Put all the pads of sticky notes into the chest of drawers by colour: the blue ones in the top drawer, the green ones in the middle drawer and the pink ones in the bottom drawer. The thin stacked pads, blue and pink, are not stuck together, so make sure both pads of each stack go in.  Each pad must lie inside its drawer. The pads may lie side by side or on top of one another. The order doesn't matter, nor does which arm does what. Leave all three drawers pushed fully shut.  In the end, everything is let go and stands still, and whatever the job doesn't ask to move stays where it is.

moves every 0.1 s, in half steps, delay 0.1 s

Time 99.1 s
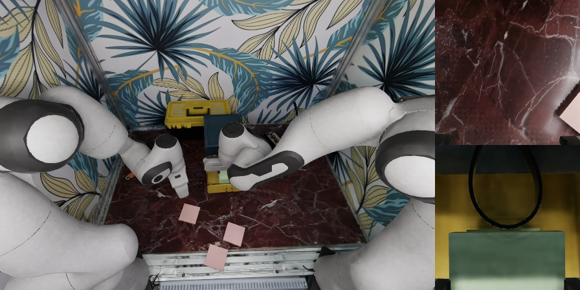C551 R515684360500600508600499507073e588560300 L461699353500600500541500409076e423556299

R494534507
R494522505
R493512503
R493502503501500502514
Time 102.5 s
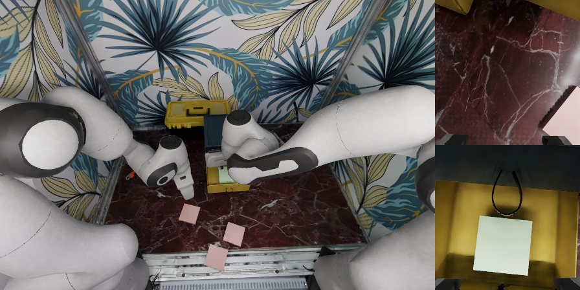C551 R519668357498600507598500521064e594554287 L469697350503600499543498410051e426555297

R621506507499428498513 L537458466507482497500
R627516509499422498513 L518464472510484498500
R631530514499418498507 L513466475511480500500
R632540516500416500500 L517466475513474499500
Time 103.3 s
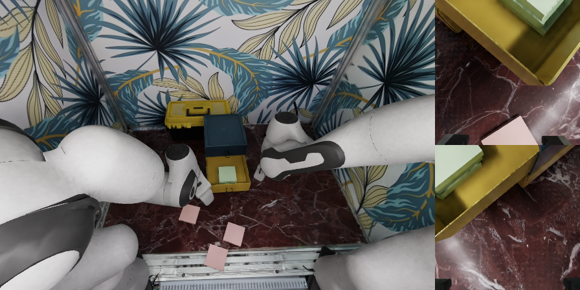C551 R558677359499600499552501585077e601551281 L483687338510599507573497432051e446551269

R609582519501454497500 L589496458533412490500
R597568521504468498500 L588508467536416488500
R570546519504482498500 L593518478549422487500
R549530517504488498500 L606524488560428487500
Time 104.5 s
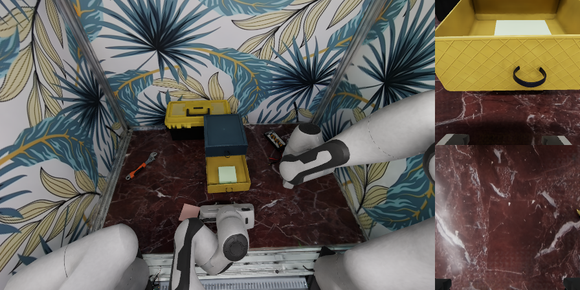C551 R580690361500600499526500596077e604553289 L512695330494570571600502506051e478601209

R501506506 L538498581506500495500
R498502505 L538496571502502495500
R498498505 L537494564499504494500
R498496505 L539494559498506495500e546468584
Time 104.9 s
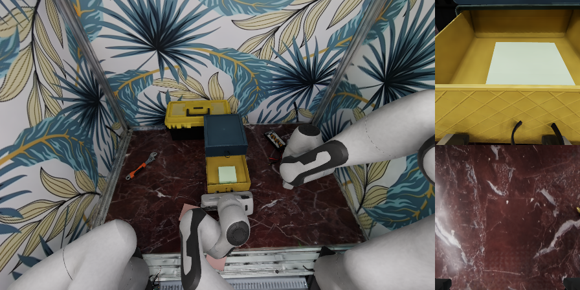C551 R580691361500600500527500596077e604553291 L512695343491566575599503510051e487608216

R497496503 L538494566498508495500
L538494575495508494500
L537492584495508494500
L536490591495508494500
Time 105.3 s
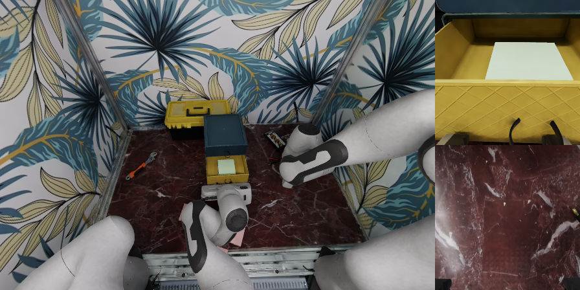C551 R580691362500600501527499596077e604553291 L511696354490565575599503510051e494606228

L535486594495508494500
L535486594495508494500
L535484583495508494500
L534484572498508495500
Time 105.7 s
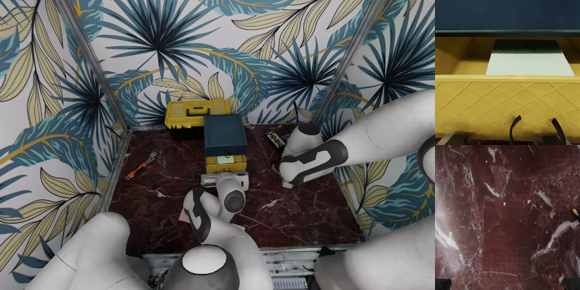C551 R580691362500600500527499596077e604553291 L510697368490566575599503511051e500603246

L533482555498510495500
L534482542499510494500
L533482529499510494500
L533480525499508494500
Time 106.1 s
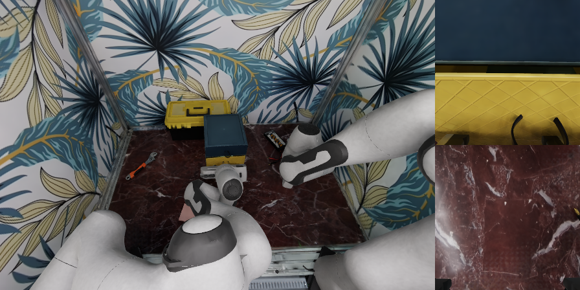C551 R580691362501600500527500596077e604553291 L509697376490567574599502511051e501601257

L534478518500508496500
L536478512500508496500
L536478508500508496500
L536478508500508496500
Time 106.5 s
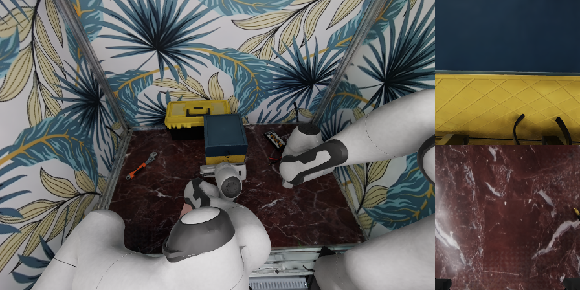C551 R580691362501600500527500596077e604553291 L508697377491567574599502511051e501600259

L536478508500508496500
L536478508500508496500
L532480508500508496500
L518484507
L508490503
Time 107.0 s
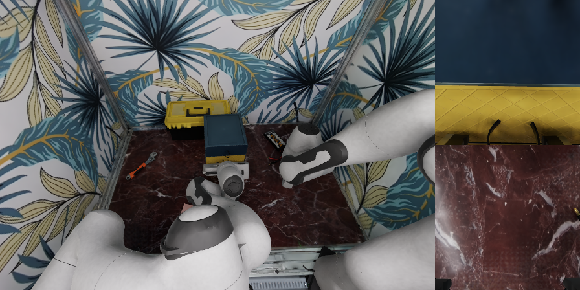C551 R580691362501600500527500596077e604553291 L512696378494567574600500508051e500598260

L503494503
hold
hold
hold
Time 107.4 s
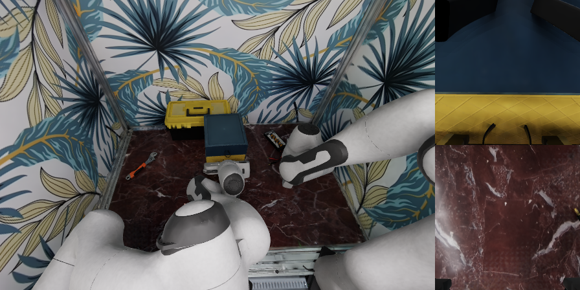C551 R580691362501600500527500596077e604553291 L513694378495567574600499507051e500597261

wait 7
L498502486
L499500472
L500500445
L502498420
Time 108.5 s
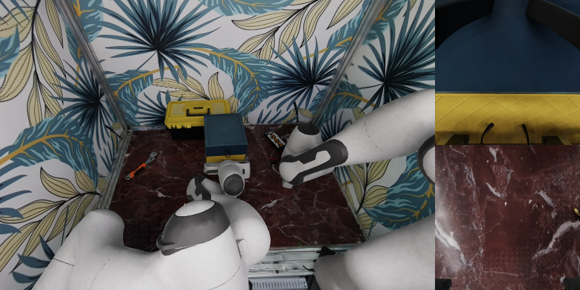C551 R579691362501600500527500596077e604553291 L514694378496567574600500506051e500597260

L497512420496496500500
L493526431491494500500
L488556453484492498500
L486580469479490496500
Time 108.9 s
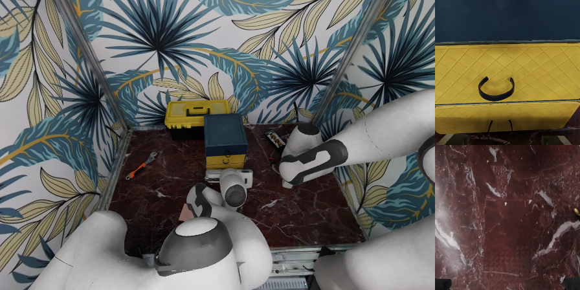C551 R579691362501600500527500596077e604553291 L516696368497568573600501503051e499597254

L486578478481490496500
L494564485487490495500
L502534490493492494500
L506516493496494495500
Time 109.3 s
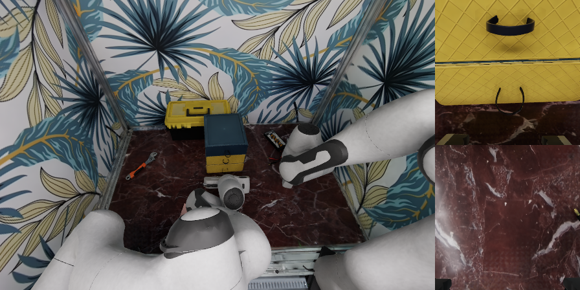C551 R579691362501600500527500596077e604553291 L513707365495573568600503505051e500598258

L506510493498496495500
L503510492498494495500
L501510493498494495500
L501506493498494496500
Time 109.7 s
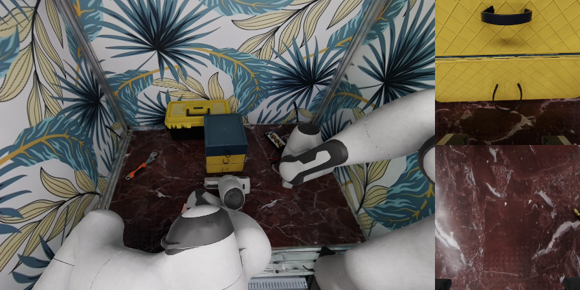C551 R579691362501600500527500596077e604553291 L514708365495574567600502505051e500598259

L500506496498496496500
L500504496
L500504496
hold
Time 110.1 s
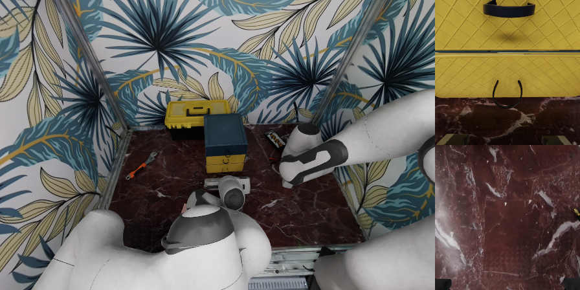C551 R579691362501600500527500596077e604553291 L514708364495574567600500506051e500598259

hold
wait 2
L499504512
L501510522500498500500
L501518541500496500500
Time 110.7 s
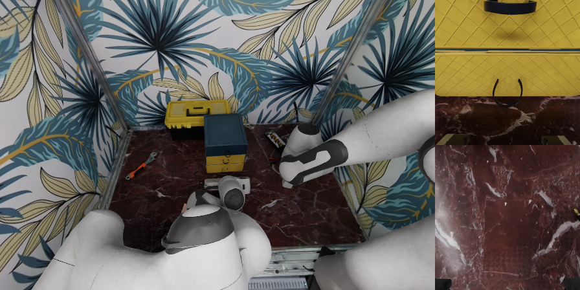C551 R579691362501600500527500596077e604553291 L514708365495574567600500507051e500598260

L503526556500496500500
L503524560
L500522559
L500516550
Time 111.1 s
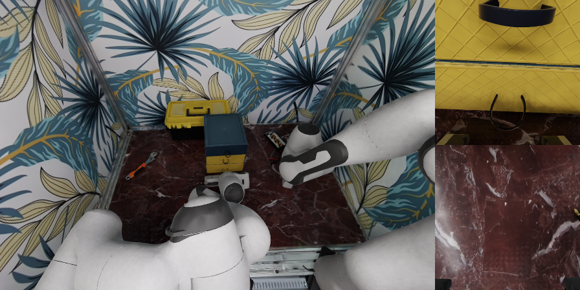C551 R579691362501600500527500596077e604553291 L514710371494574567599498511051e501600265

L503510540500504504500e505520526
L505508526501504506500e506516513
L506506515499506507500
L505506506499504507495
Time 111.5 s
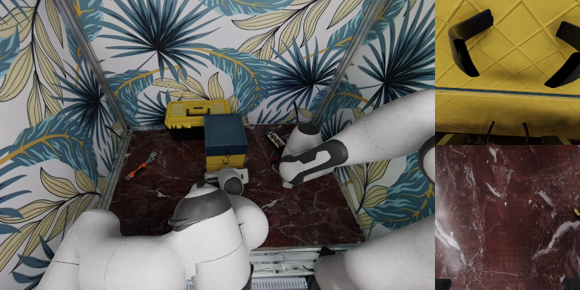C551 R579691362501600500527500596077e604553291 L514711376494574567599498511051e502602270

L501504506500502504495
L499502507502502504493
L500500509502502504493
L499500507502502504495
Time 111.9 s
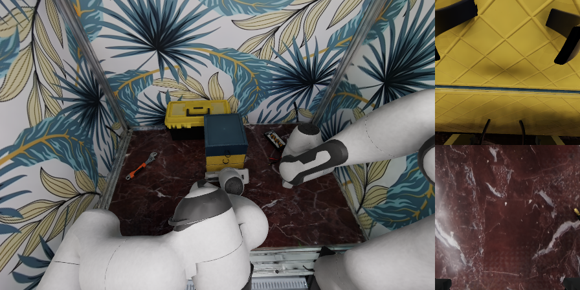C551 R579691362501600500527500596077e604553291 L514712377494575566599499510037e502602270

L500500504501502502493
L501500502501500502493
L502500499500500500494
L501500497500500500495
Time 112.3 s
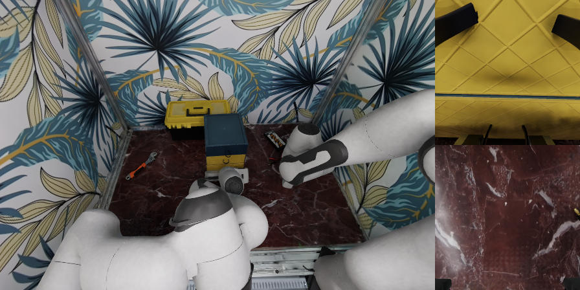C551 R579691362501600500527500596077e604553290 L514712378494574567600500510031e502603270

L501500497500500500495
L501500497500500500506
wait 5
L499500494
L497500488
L496500476
L497500464
L498500446
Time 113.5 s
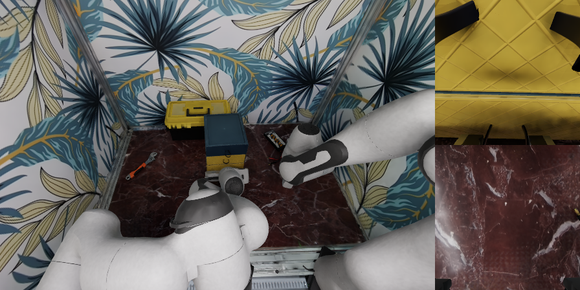C551 R579691362501600500527500596077e604553290 L514712377494574567600500510031e502603270

L498500431
L499500419
L499500415
L500500412
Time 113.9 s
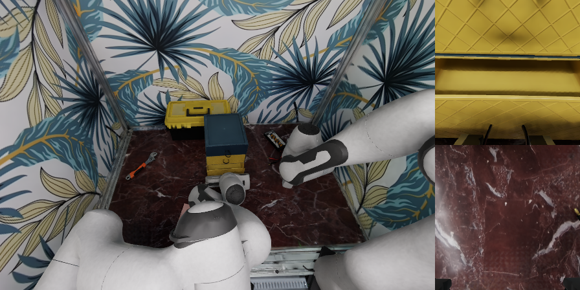C551 R579691362501600500527500596077e604553290 L515712369494574567600500509031e502603262

L499500415
L499500415
L500500417
L501500419
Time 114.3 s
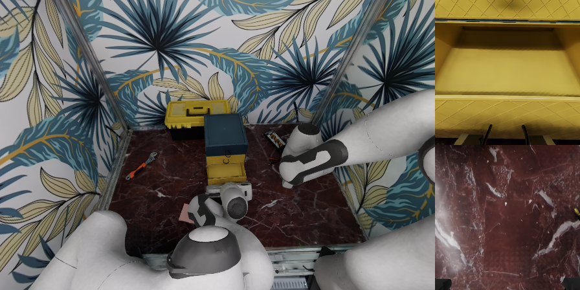C551 R579691362501600500527500596077e604553290 L516712357494574567600500509031e501603250

L500500421
L501500429
L501500438
L502500455
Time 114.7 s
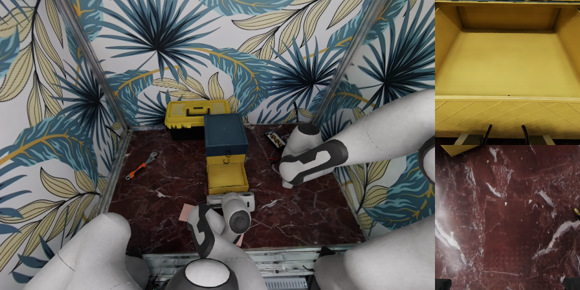C551 R579691362501600500527500596077e604553290 L517712346494575566600500509031e497603237

L501500469
L500500485
L498500495
L496500500
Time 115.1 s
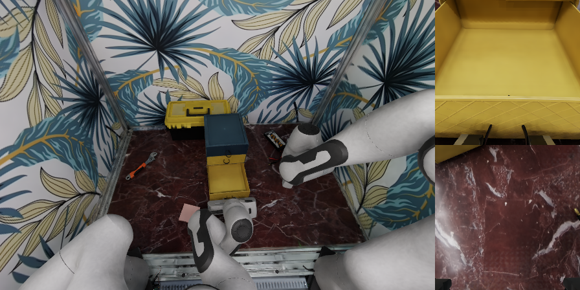C551 R579691362501600500527500596077e604553290 L518712341494574567600500510031e495605230

L496500500
L496500500
L496500500
L496500500
L496500500
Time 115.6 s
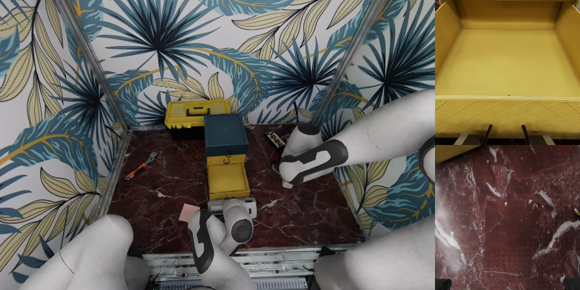C551 R579691362501600500527500596077e604553290 L518712341494574567600500510031e495606230

hold
hold
hold
hold
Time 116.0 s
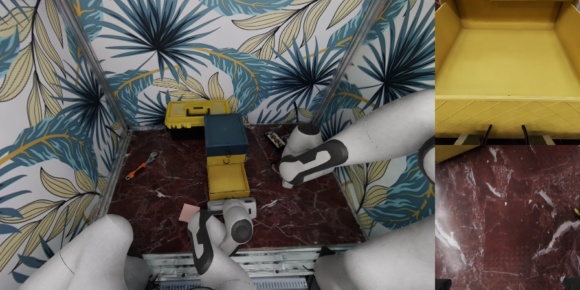C551 R580691362501600500527500596077e604553290 L518712340494574567600500510031e495606229

hold
L496498502500500500518
L496498502500500500518
L499490494500500500513
L502480486
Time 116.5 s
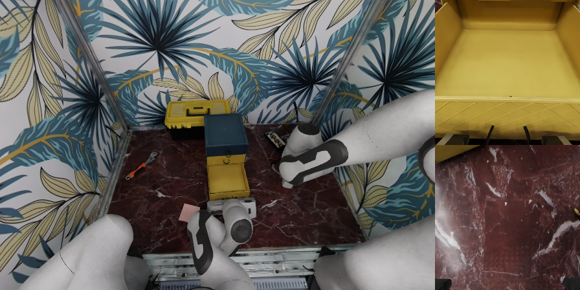C551 R580691362501600500527500596077e604553290 L517712341494574567599500510050e494606229

L502456466498502501500
L501434447
L485432437489504500500
L468438433479506498500
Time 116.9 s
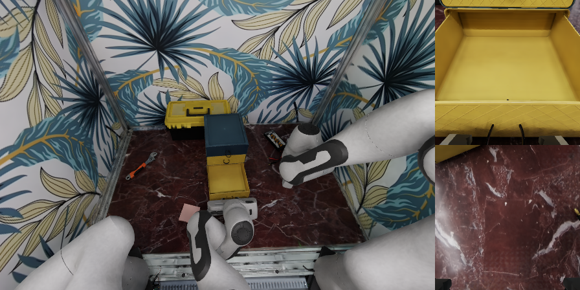C551 R580691362501600500527500596077e604553290 L518706338495573568600500508047e491603225

L441458445467508499531
L420470459456510500531
L417478471453514497518
L422484473449514494500
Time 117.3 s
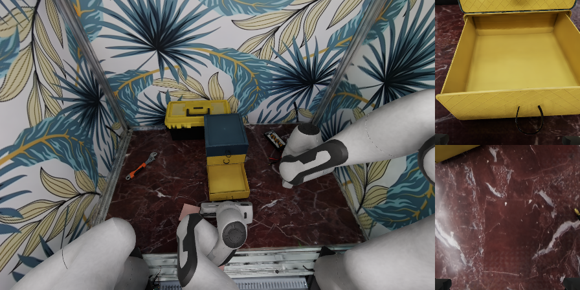C551 R580691362501600500527500596077e604553290 L510701332495579561600503504080e484590227

L438486475450514491500
L454482475454516490500
L452482475457518491500
L445484474455520492500
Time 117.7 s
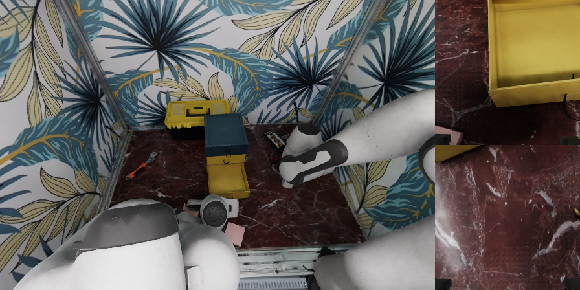C551 R580691362501600500527500596077e604553290 L498702331497590544600504499077e479570253

L422490473449524494500
L405494472442528497500
L405498472445526498500
L416500474450524496500
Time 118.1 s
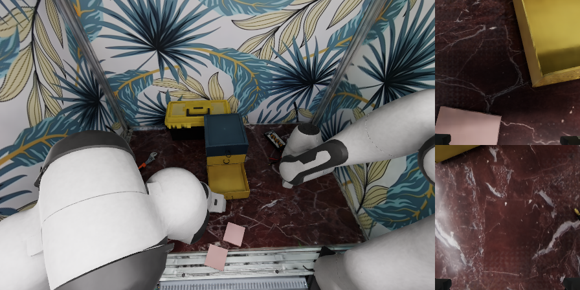C551 R580691362501600500527500596077e604553290 L485703329497598522599505488077e466560272

L444518472463520495500
L463536477472518497500
L483546481481512497500
L498554490488510499500
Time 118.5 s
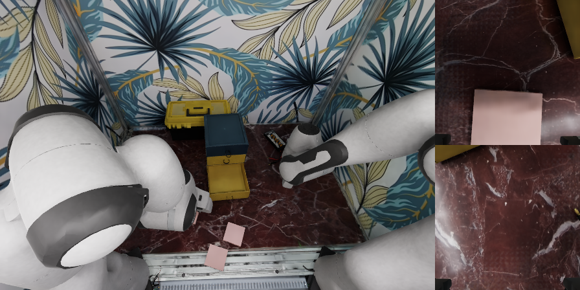C551 R580691362501600500527500596077e604553290 L473706327499600504598501480077e457557282

L510548498493506499500
L514542507496504500500e546534539
L514530511e535526524
L514518511
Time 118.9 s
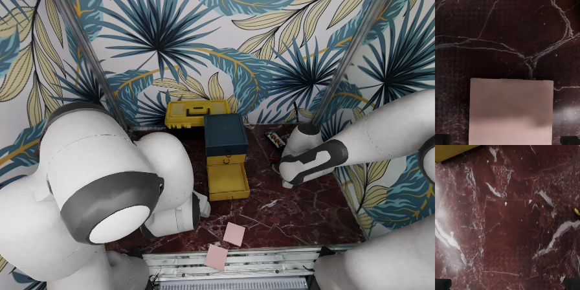C551 R580691362501600500527500596077e604553290 L472711324500600500598500478077e460560288

L513512510
L514506507
L511504506
L511504504
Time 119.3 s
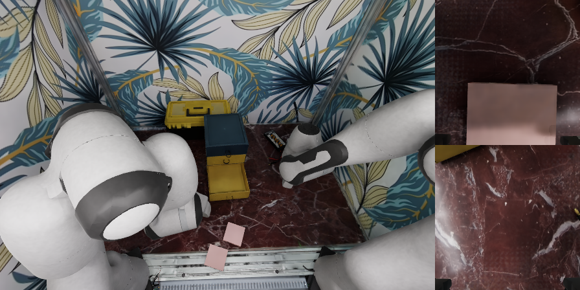C551 R580691362501600500527500596077e604553290 L472712325500600500597500478077e462562289

L510504502
L507504501
L504504500
hold
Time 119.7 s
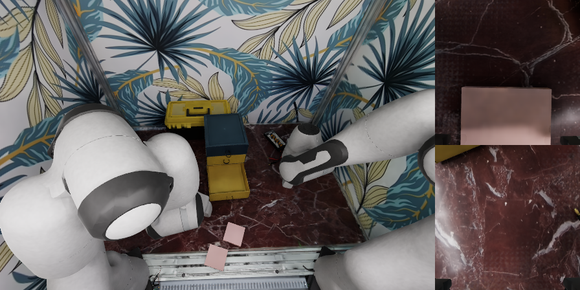C551 R580691362501600500527500596077e604553290 L474713326500600500597500477077e463562289

hold
hold
hold
hold
L497498499500500500489
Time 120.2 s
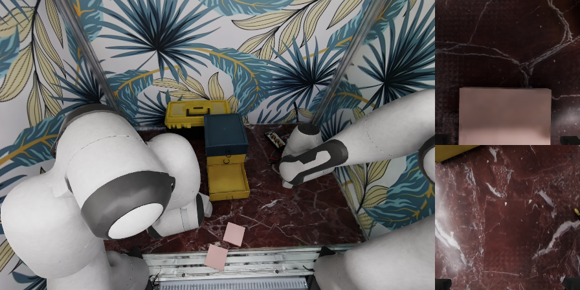C551 R579691362501600500527500596077e604553290 L474713326500600500597500477077e464562290

L497500499500500500489
hold
L497498499500500500507
hold
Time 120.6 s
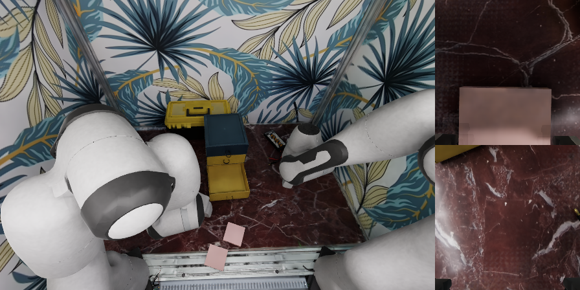C551 R579691362500600500527500596077e604553290 L474713326500600500597500477066e464562290

hold
L498498501500500500512
L498498501500500500512
L498498501500500500508
hold
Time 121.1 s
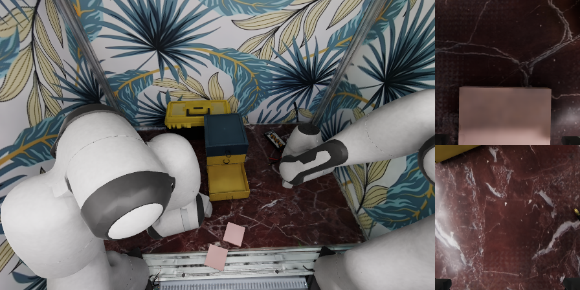C551 R579691362500600500527500596077e604553290 L474713326500600500597500477079e464562290

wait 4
L498502501
L497508499
L497512499
L499516498
L503516501
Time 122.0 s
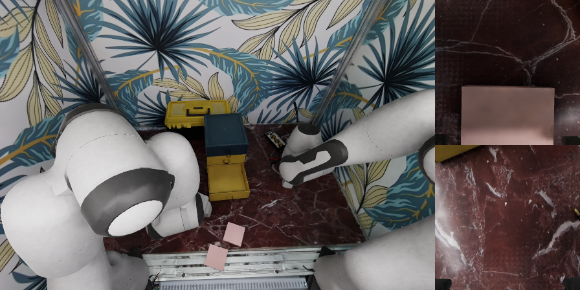C551 R579691362500600500527500596077e604553290 L473713325500600499597499477079e463562291

L504518505
L507516506
L507514506
L504512505
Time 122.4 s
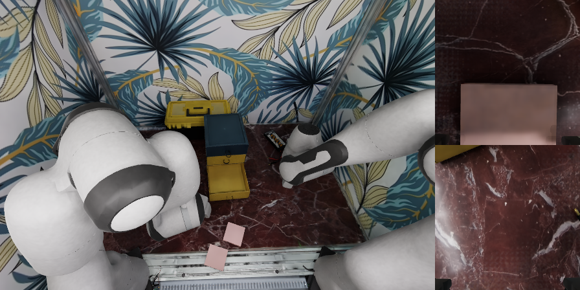C551 R579691362500600500527500596077e604553290 L473714325501600498597499477079e463563292

L504510505
L504510505
L504508505
L503508503
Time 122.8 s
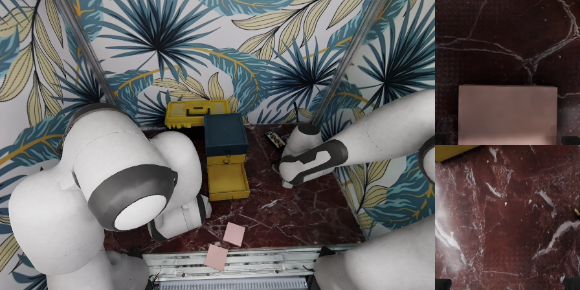C551 R579691362500600500527500596077e604553290 L473715325500600499597499477079e464564293

L501508502
L501506502
L498506501
L499506503
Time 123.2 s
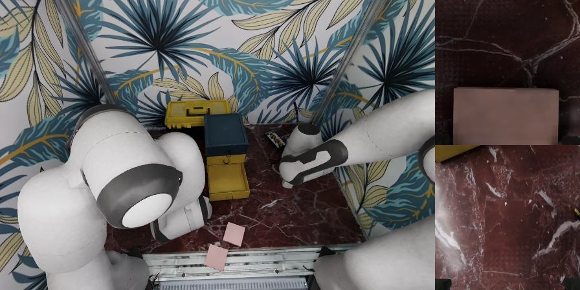C551 R579691362500600500527500596077e604553290 L473716325500600500597500477079e466565294

L500506500
L501506502
L501506502
L501504502
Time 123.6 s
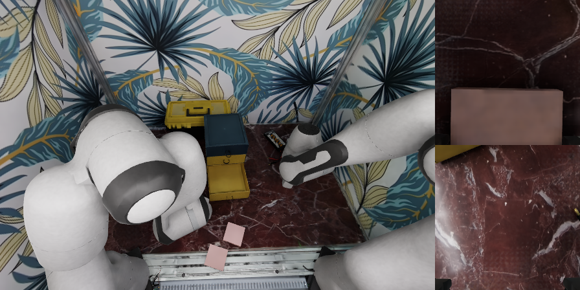C551 R579691362500600500527500596077e604553290 L473718325500600500597500477079e466566296

hold
hold
hold
L501496502500500500491
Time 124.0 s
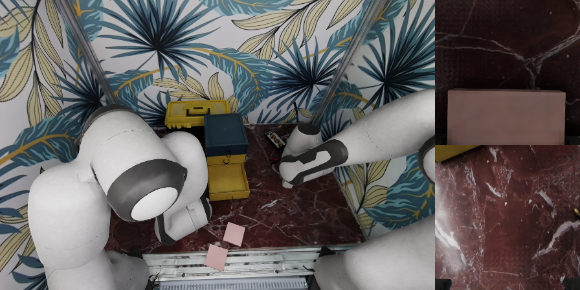C551 R579691362500600500527500596077e604553290 L473719325500600500597500477079e467567297

L500496500500500500491
hold
hold
hold
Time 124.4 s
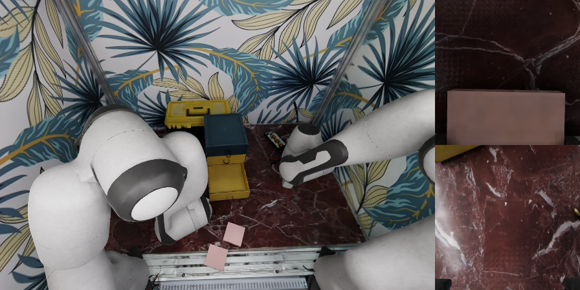C551 R580691362500600500527500596077e604553290 L473719325500600500597500477074e467567297

L500494500500500500506
L498490501
L497488499
L497486497
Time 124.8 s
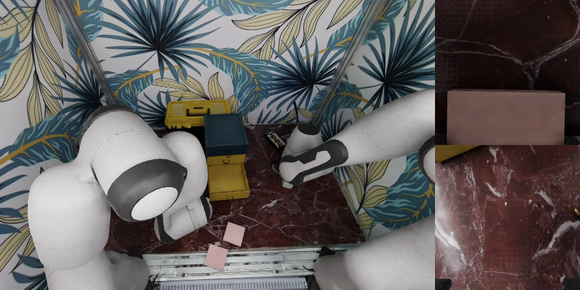C551 R580691362500600500527500596077e604553290 L474718326499600500597501476074e467567296

L499482492
L500482489
L499476487
L499474487
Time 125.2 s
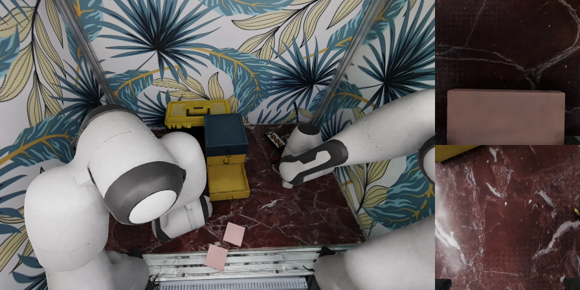C551 R580691362500600500527500596077e604553290 L474717327498600501597502476074e466566295

L499470487
L500466485
L501458487497496497500
L503452488496496495500
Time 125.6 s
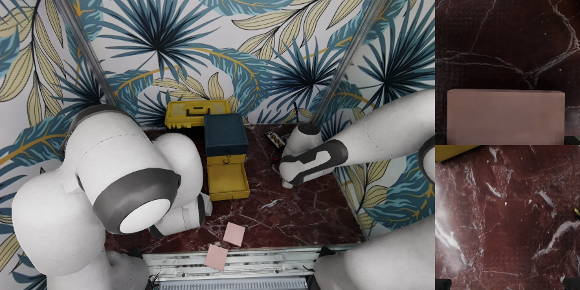C551 R580691362500600500527500596077e604553290 L474714328498600502597502476074e465563291

L506440495498492495500
L512428501499490494500
L519422509500484496500
L524422509499482494500
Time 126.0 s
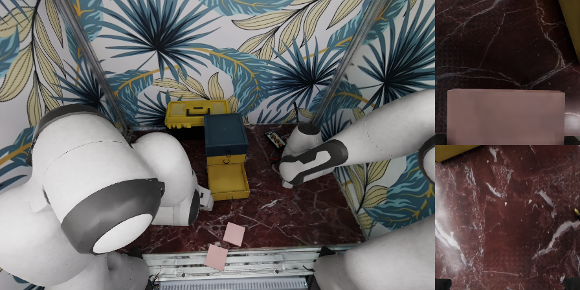C551 R580691362500600500527500596077e604553290 L475707332498600505598503478074e459558284

L529426511499480494500
L530434513499478494500
L532442514499478494500
L534450518498478495500
